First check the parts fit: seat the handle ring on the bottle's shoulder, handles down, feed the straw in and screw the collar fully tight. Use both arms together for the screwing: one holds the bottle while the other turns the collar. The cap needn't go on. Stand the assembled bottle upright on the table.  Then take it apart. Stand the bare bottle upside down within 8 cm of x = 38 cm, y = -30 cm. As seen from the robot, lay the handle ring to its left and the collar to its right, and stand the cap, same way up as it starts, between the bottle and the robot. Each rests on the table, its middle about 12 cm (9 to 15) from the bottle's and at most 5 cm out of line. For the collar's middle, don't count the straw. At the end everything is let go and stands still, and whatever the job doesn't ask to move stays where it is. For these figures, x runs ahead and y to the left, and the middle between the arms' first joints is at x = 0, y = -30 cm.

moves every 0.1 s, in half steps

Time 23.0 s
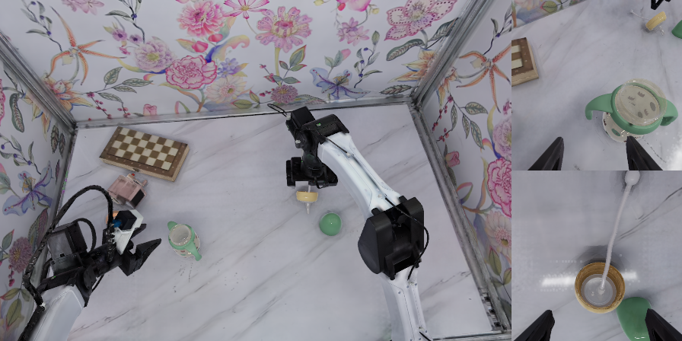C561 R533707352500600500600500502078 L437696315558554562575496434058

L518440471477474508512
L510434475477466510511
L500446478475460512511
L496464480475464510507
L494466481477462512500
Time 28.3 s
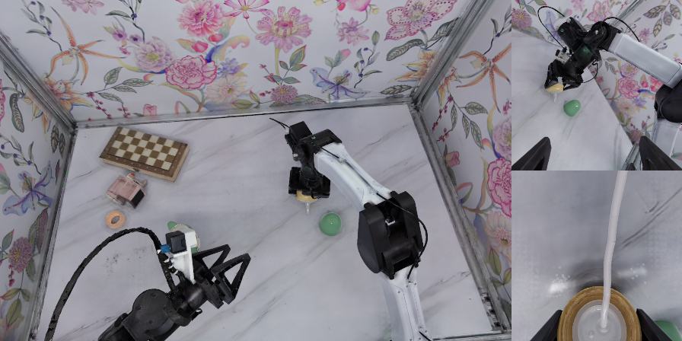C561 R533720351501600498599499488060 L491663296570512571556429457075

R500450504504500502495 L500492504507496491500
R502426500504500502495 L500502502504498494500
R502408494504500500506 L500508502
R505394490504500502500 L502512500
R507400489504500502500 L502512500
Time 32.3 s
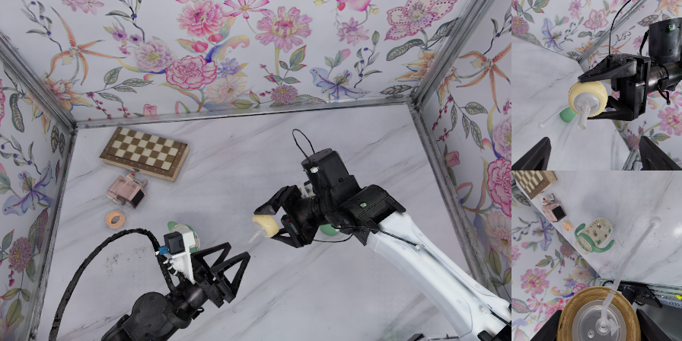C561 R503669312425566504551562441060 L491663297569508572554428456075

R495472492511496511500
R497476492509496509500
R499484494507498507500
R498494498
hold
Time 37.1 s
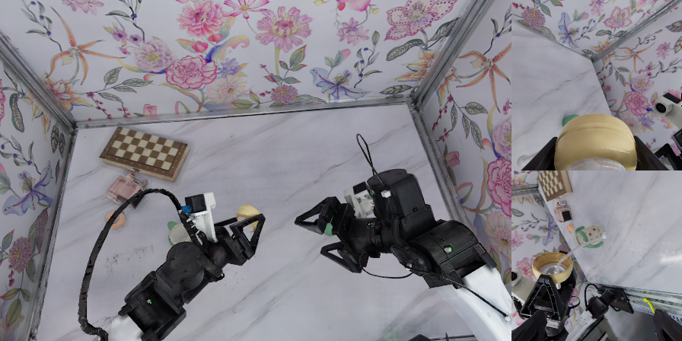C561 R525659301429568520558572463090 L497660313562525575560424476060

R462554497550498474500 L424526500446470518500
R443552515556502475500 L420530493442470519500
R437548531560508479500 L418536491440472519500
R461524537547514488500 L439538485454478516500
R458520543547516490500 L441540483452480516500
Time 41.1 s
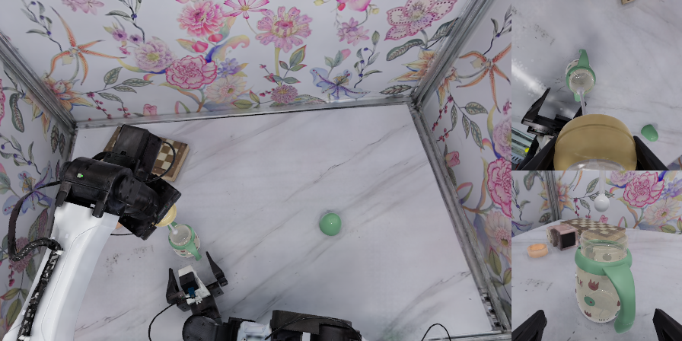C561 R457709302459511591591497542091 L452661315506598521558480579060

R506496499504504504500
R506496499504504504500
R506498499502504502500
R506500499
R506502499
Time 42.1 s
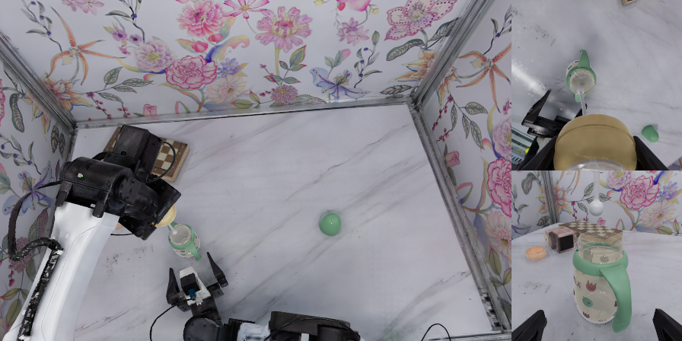C561 R458708302461509591592498540091 L452661315505598521558480579060

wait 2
R498504506 L502506500498500500490
R497508512 L502510500
R490516527 L502524502492500501490
R483520539 L504532504488500503490
R480520550 L503542506484500503490
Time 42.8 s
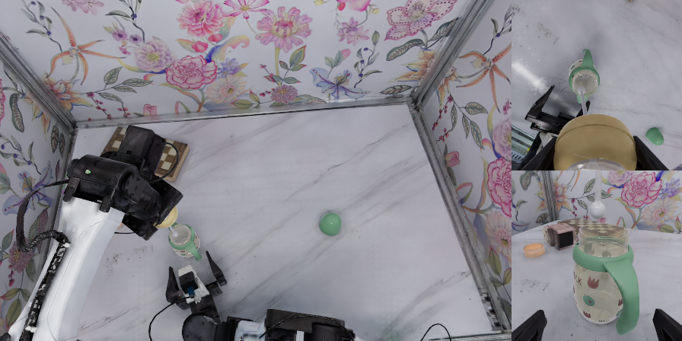C561 R456711304461509592592497539091 L452665316504599516558485580059

R479520558 L504548504482500504490
R477514554 L502554500482498504490
R476510548 L502556498484500503490
R477504538 L500562498484498503490
R479502532 L502562500486498503490
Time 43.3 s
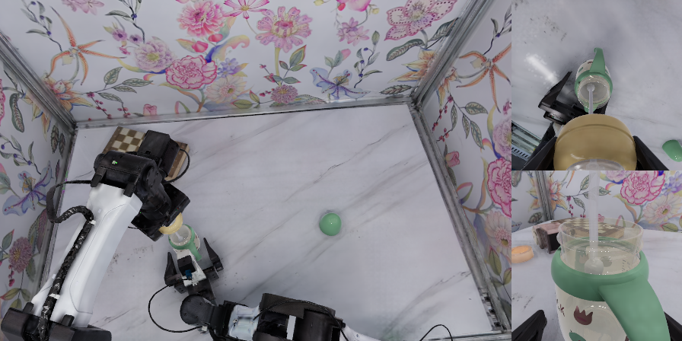C561 R453714313462509592592498538091 L452678316500600503558497581059

R484502523 L504542502492500501490
R489504517 L504538504
R493506513 L502532504498498500490
R495506512 L502532502
R495504512 L504528502
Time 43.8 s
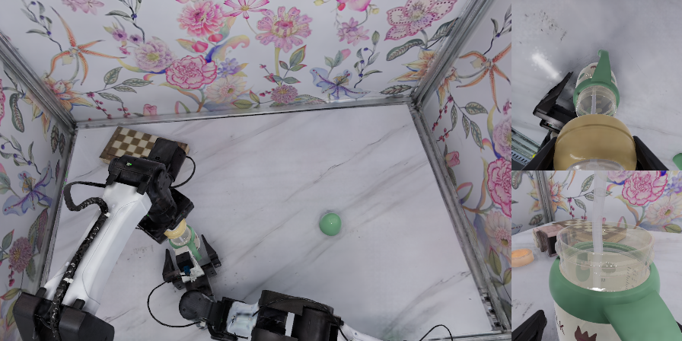C561 R452714315461508592592499539091 L452686316499600499558501581059

R497504512 L502526502
R497504510 L502520500
R497506510 L502516502
R497504508 L502512502
R498502506 L502512500
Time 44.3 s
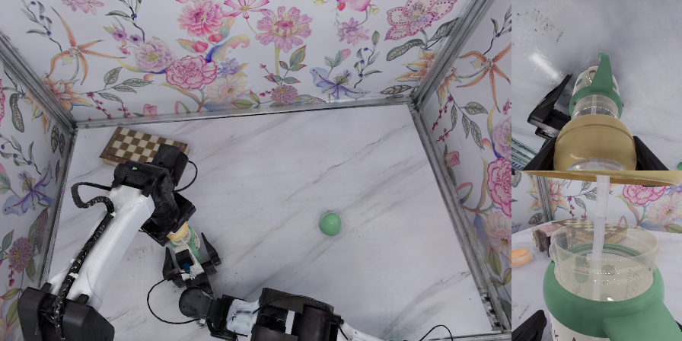C561 R452715316461509592592498540091 L452691316499600499558502581059

L502512500
L502508498
R500500498500500502491
R500498500500500502491 L502496498
R500498500500500502482 L502494496
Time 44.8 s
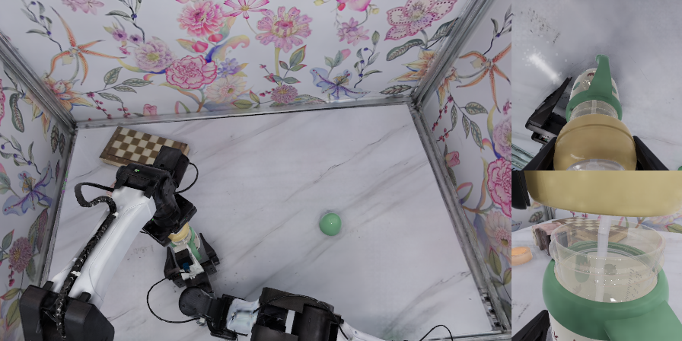C561 R451715316460510591592498540081 L452693317499600499559501581059

R500498500500502502482 L502494496
R500498500500502502482 L500494496
R500500500500500502482 L500496496
R500500498500500502491 L500496496
R500498498500500502491 L500496496
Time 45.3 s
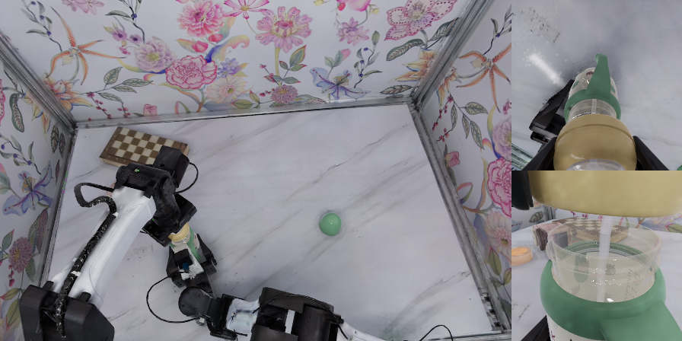C561 R451715316460509591592498540070 L452693317499600499558501582059

R500498498502500502491 L500496496
L502496496
L500496496
L500496496
L500496496
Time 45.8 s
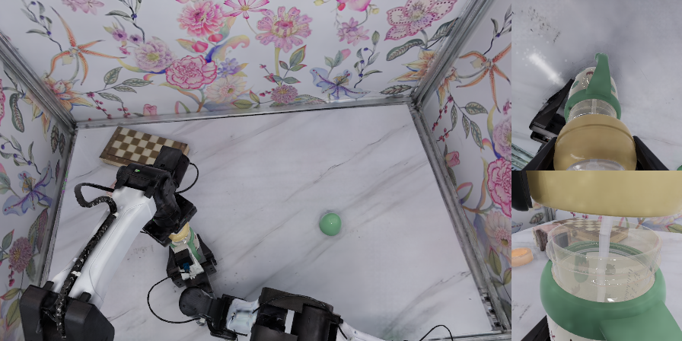C561 R451715316460509591592499540070 L452693317499600499558501582059

L500496496
L500496498
hold
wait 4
L500500500500502498490
L500502498500506498490
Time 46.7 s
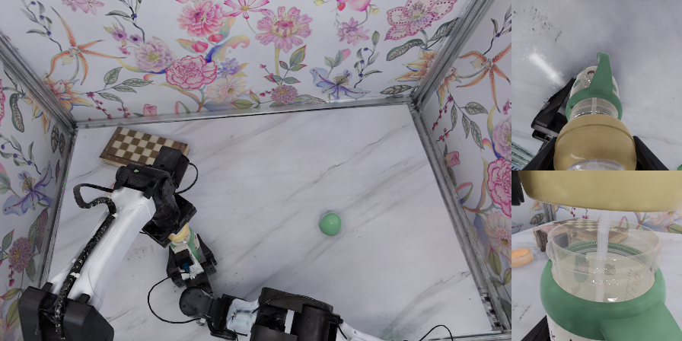C561 R451715316460508591592498540070 L452693316499600499558501582059

L500504496500508498490
L502506498500510500490
L502510500502510500490
L502516502502508500490
L502522504502506500490
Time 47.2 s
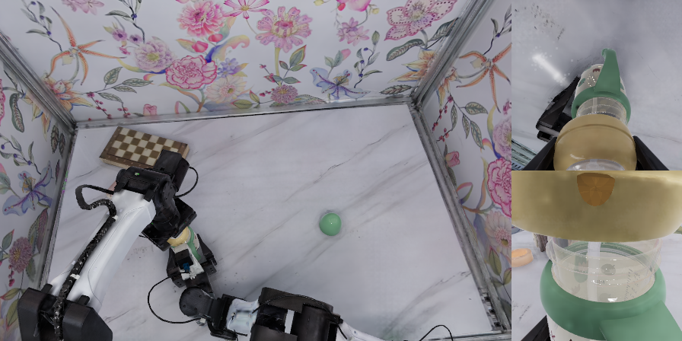C561 R451715316460508591592498540070 L452694314499600497560503580059

L503520510504506498490
L503522512504504498490
L499522508
L498522504
L498524504
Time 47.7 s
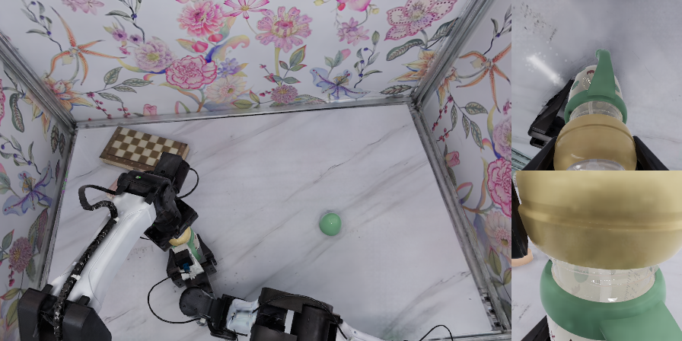C561 R451715316460508591592498540070 L452696315501600500561500579059

L498518504
L498514504
L498512504500542502490
L498512504500580504490
L498514504500612504490
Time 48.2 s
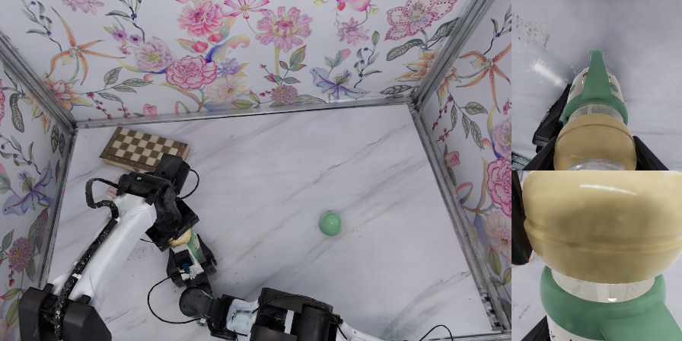C561 R451715316460508591592498540070 L452697315501600499575500566059

L498512504500628504490
L498514504500636504490
L498512504500640502490
R492498497498494502490 L490514503499618508490
R494500498 L492518503498574506490
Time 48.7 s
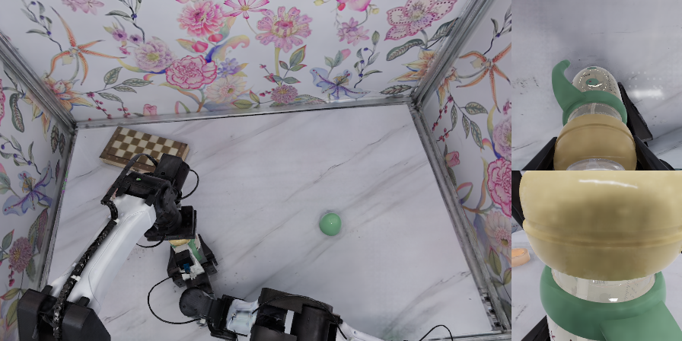C561 R452715316462508592592498539070 L453697315502600500600498502059

R496500500 L494516505498540506490
L496516506498522504490
L496516506498512504516
L498516506498508504516
L498516506498504502512
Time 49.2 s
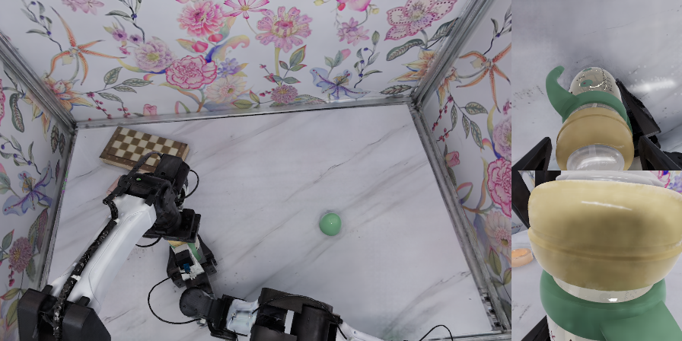C561 R451715316460508591592499540070 L452697315500600500599499489074

L498514506
L500510504
L500506504
L502500504502460500500
L500498504502420500500
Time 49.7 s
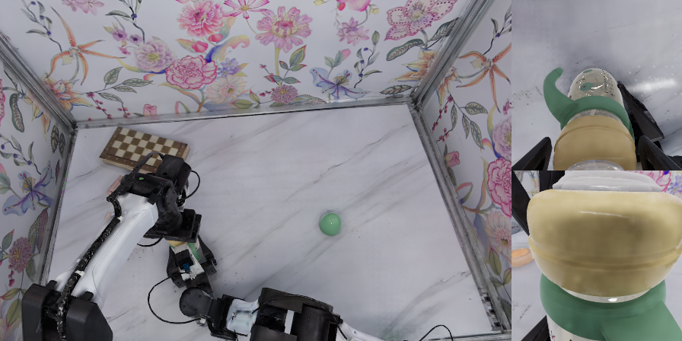C561 R451715316460509591592499540070 L452699315500600499600500495074

L500498502502388500500
L500496502502370500500
L500496502500362500500
L500496502500358500500
L500496502500396500500
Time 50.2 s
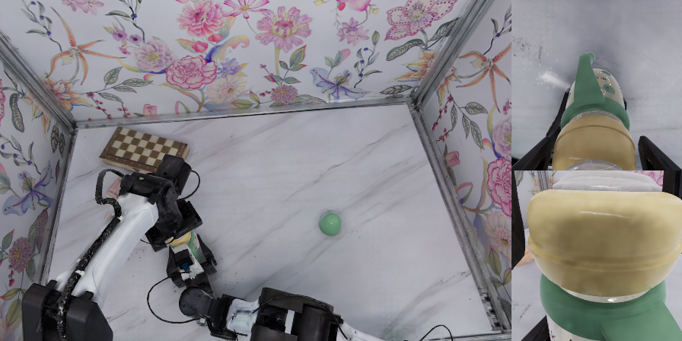C561 R451715316460509591591498540070 L452699315500600499578501562074

L500494500500432500500
L500494500502464500500
L500494500502480500500
L500494500500488500500
L500494500500492500500
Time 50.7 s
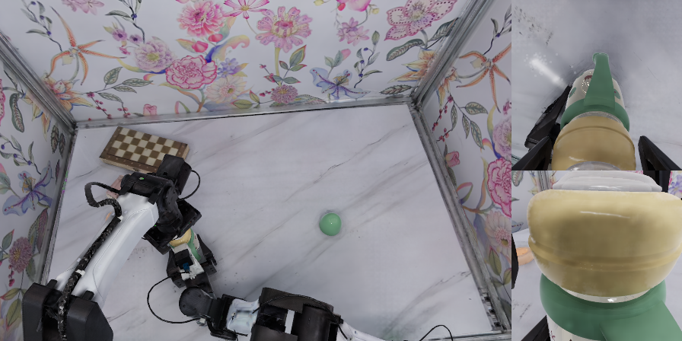C561 R451715316460509591591498540070 L452699315500600499564501577074

L500494500
L500494500
L500494500
L500494500
L500494500
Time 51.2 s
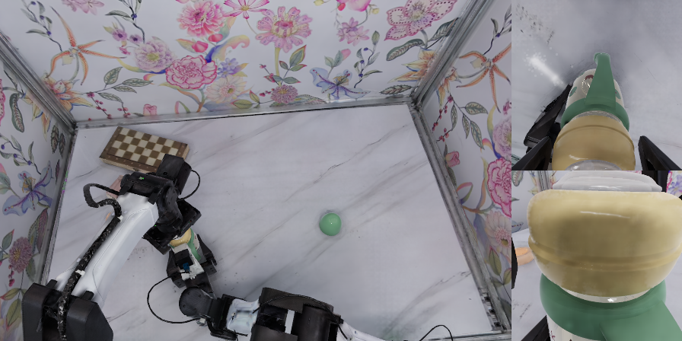C561 R451715316460509591591498540070 L452699315500600499562501578074

L500496500
hold
hold
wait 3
L498496500500494500500
L496494502502488500500
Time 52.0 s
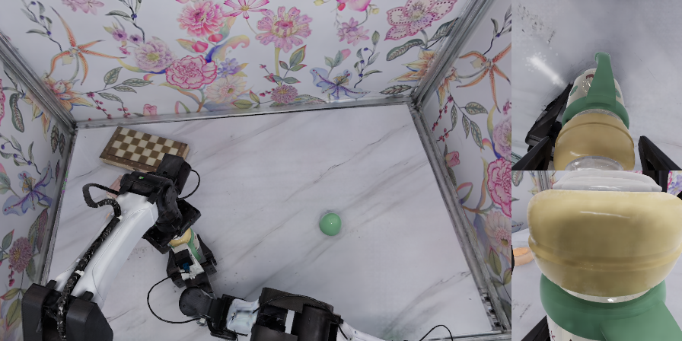C561 R451715316460509591591498540070 L452698315500600499562501579074

L496494500500490500495
L498496500500492500495
L500496500500496500494
L500498500502496500494
L498500500500496500494
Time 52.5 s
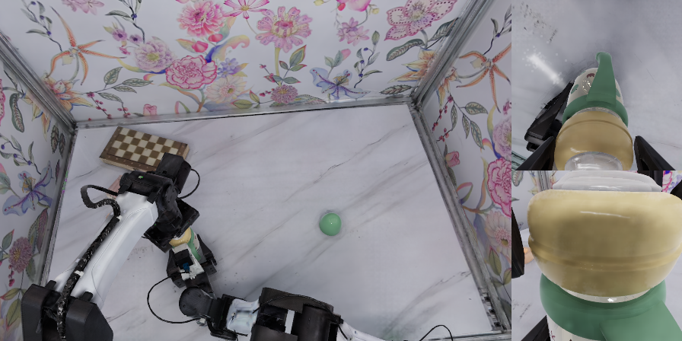C561 R451715316460509591591498540070 L452698315500600499560501580065

L498500500500496500494
L500500500500498500494
L500500500500498500494
L500500500500540500494
L500500500500582500495
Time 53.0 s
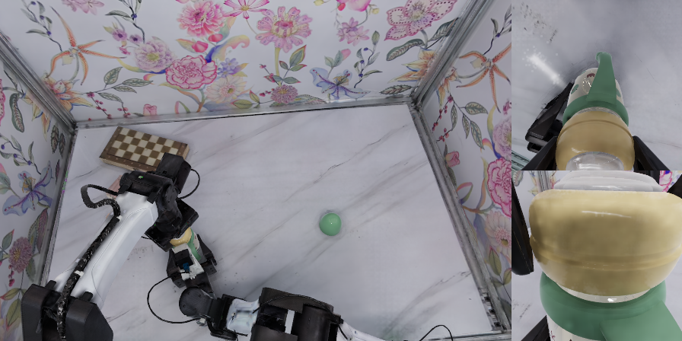C561 R451715316460509591591498540070 L452698315500600499564501577060

L500502500500616500495
L500502500500634500507
L500504500500644500500
L500504500500650500500
L500504500500612500500
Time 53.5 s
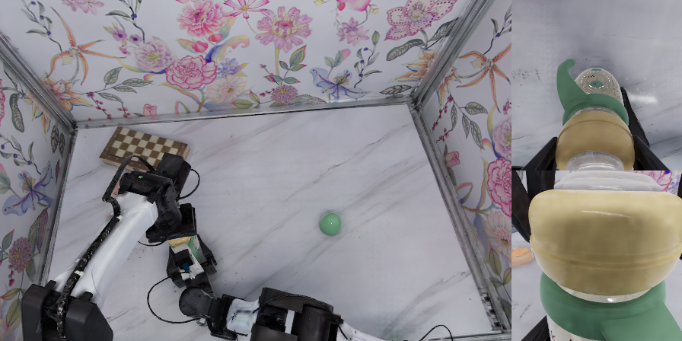C561 R451715316460509591591498540070 L452698315499600499599501512060

L500504500500572500500
L500504500500538498500
L500504500500522498500
L500504500500512498515
L502504500500508498515
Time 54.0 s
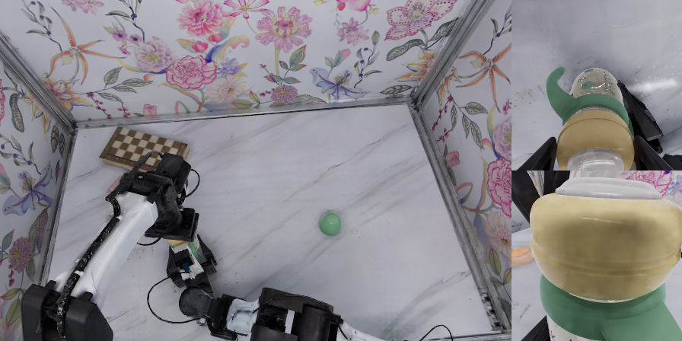C561 R451715316460509591591498540070 L452698315499600499599501490069

L502504500500504498510
hold
hold
hold
L502500502502458498500
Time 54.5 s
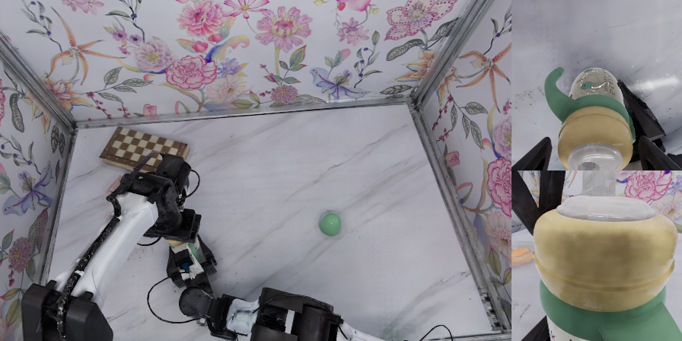C561 R451715316460509591591498540070 L452698315499600499599501489074

L500498502502418500500
L500496500502382500500
L500494500502364500500
L500494500502356500500
L502494500502352498500
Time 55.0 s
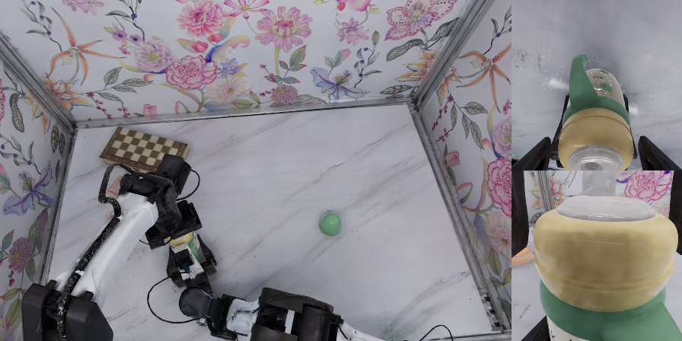C561 R451715316460509591591498540070 L452698315499600499585501552074

L502494500502390498500
L502494500502428500500
L500494498500462500500
L500494498500478500500
L500494498500488500500
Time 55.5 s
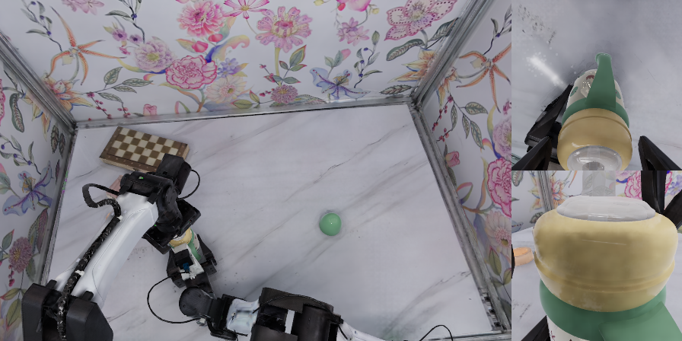C561 R451715316460509591591498540070 L452698315500600499561501579074

L500494498500492500500
L500494498
L500494498
L500494498
L500494498
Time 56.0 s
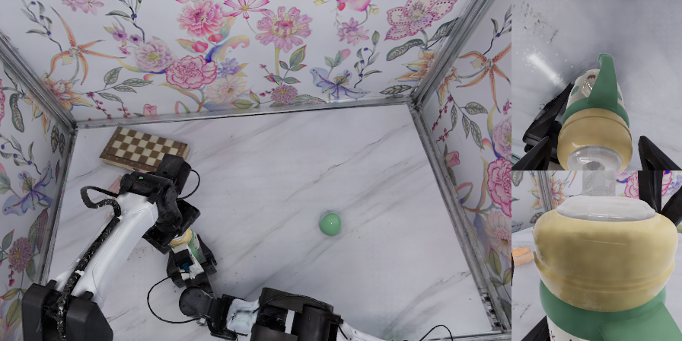C561 R451715316460509591591498540070 L452698315500600499558501581074

L500494498
L500494500
L500494500
L502494502
L502496502
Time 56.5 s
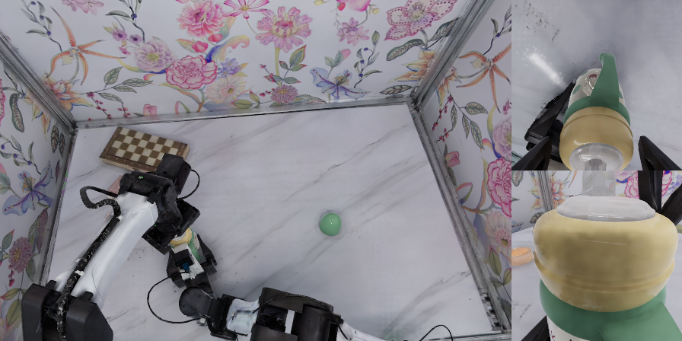C561 R451715316460509591591498540070 L452698315499600499558502581074

hold
L500498502
L498498502
L498498502500502500495
L498498502500502500495
L498500502500502500494
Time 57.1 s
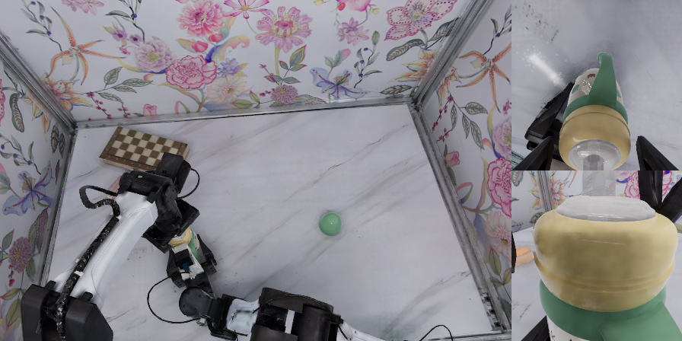C561 R451715316460509591591498540070 L452697315500600499559501581069

L498502502500500500494
L498502502500500500494
L498502502500500500494
L498502502500500500494
L500502500500498500494
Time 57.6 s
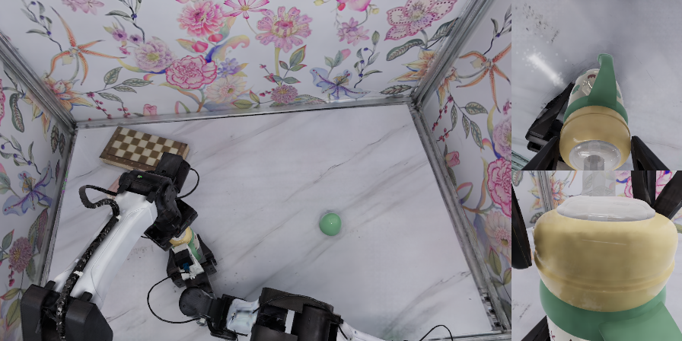C561 R451715316460509591591498540070 L452697315500600499559501581059

L500502500500540500494
L500502500500580500494
L500504500500614500494
L500504500500632500495
L500504500500640500495
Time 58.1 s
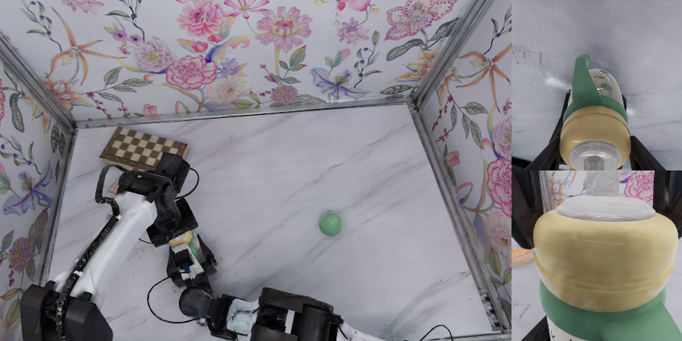C561 R451715316460509591591498540070 L452697316500600499591501542056

L500506500500644500507
L500506500500606500500
L498506500500568500500
L498506500500534500500
L498506500500518500500
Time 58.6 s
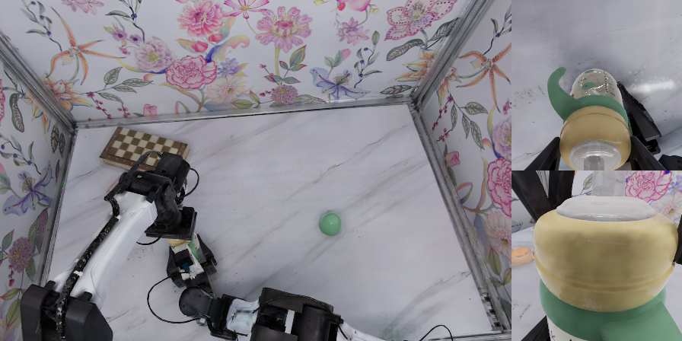C561 R451715316460509591591498540070 L452697315500600499600500491056

L498506500500508500519
L498506500500504500519
L500506500500500500512
L500506498
L502504500
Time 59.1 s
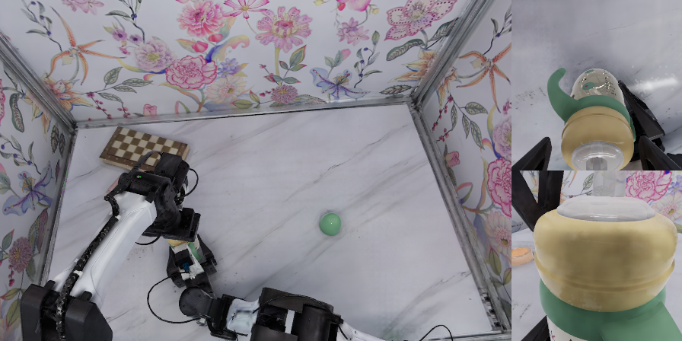C561 R451715316460509591591498540070 L452698315500600499599500488074

hold
L502498502502458500500
L502498502502418500500
L502498500500384500500
L502496500500366500500
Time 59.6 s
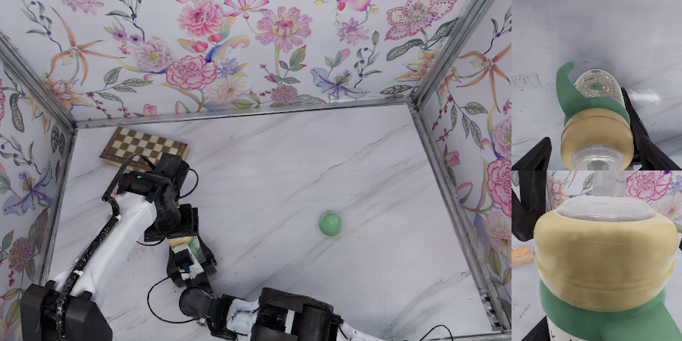C561 R451715316460509591591498540070 L452698316500600499597500522074

L502496500500358500500
L502496500500354500500
L502496500500392500495
L502496500500432500495
L502496500500464500494
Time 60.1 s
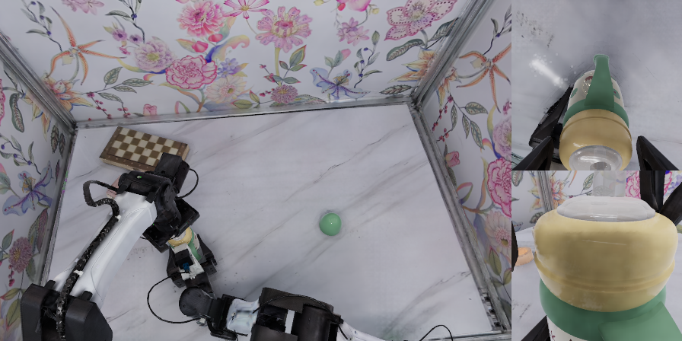C561 R451715316460509591591498540070 L452698316500600499564501577070

L502496500500480500494
L502496500500488500494
L502496500500492500494
L502496500500496500494
L502496500500498500494
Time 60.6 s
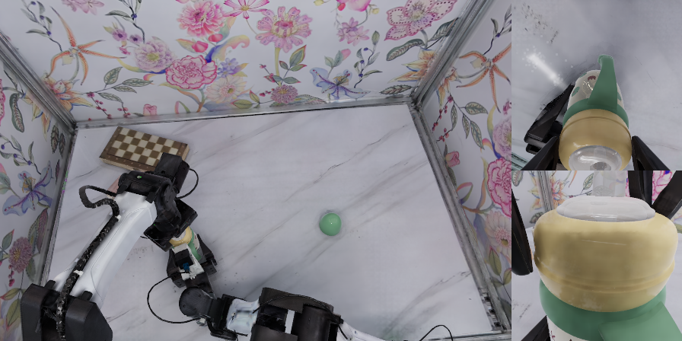C561 R451715316460509591591498540070 L452698316500600499558501581060

L502496500500542500494
L500498500500584500495
L500498500500618502495
L500500500500638502507
L500500500500622502500
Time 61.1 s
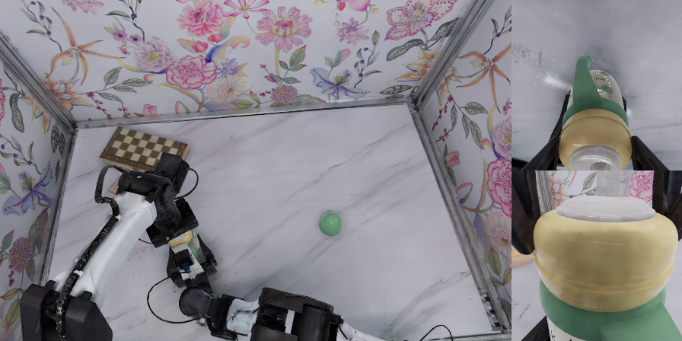C561 R451715316460509591591498540070 L452698316500600499589500545059

L498500500500602502500
L496500498500578502522
L496500498500566502522
L496500498498558502513
L498500498498554502500
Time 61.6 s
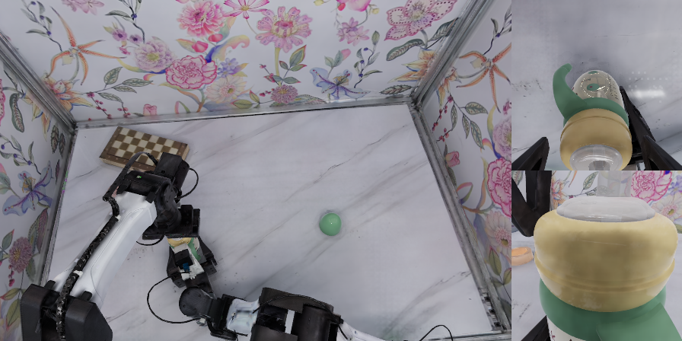C561 R451715316460509591591498540070 L452698316500600499600500503078

L498490498500540502514
L498480498500526502514
L498480500500516502508
L498486500500510502500
L496494498500508502500
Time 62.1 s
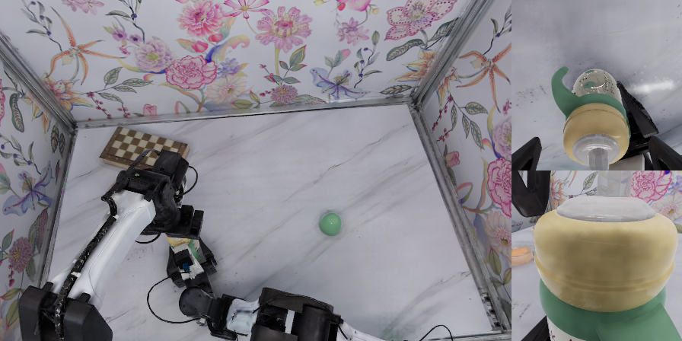C561 R451715316460509591591498540070 L452696316500600500600500492092

L496498496498506502500
L496498498500506502500
L498498498500506502500
hold
hold
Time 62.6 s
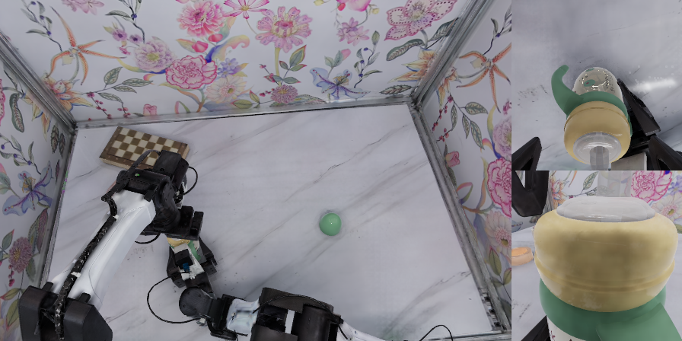C561 R451715316460509591591498540070 L452696315500600499599500490092

R500500500500500500524 L498490500
R500500500500500500524 L498482502
R500500500500500500518 L500476502
L500474500
R503500492 L500484498
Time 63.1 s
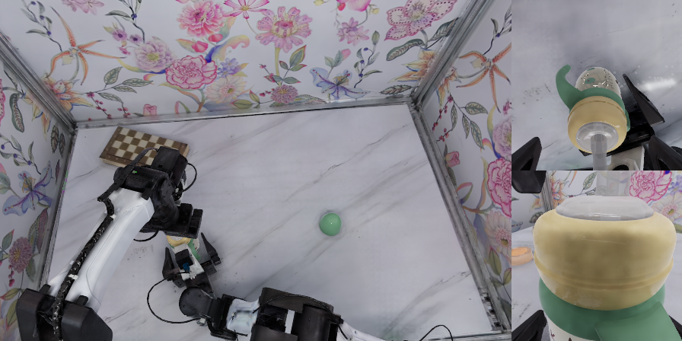C561 R451715316460509591591498540091 L452692316500600500599500489092

R505498486 L498492496
R508496479 L498496498
R506490476 L500498498
R502480474
R498474472501498506500
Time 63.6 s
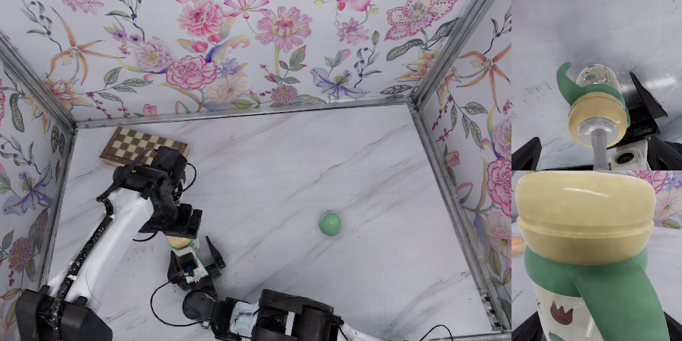C561 R454718314462511592592495539091 L451692315499600499599501488092

R496474474503498506500
R498474476503498508500
R498472476503500508500
R498472478501500508500
R495472484501498506500
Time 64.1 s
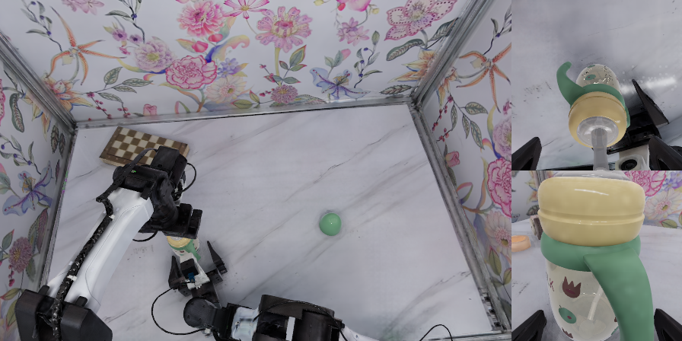C561 R455718311462511592592495539091 L451692315499600499599501488092

R493472487501498508500
R493474491501498506500
R493476493501498506500
R493476493501498506500
R493478493501498506500
